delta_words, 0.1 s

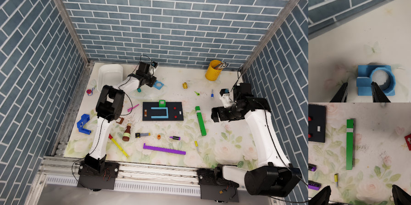R 355 717 350, -4 96 29, 99 0 14, 92. L 9 856 687, 41 71 58, 82 0 -58, 38. Camera 911, 2 86 51, 100 -2 0

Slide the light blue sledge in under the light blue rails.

R right 0 L right 6 down 7 away 3 tipnear 1 open 1
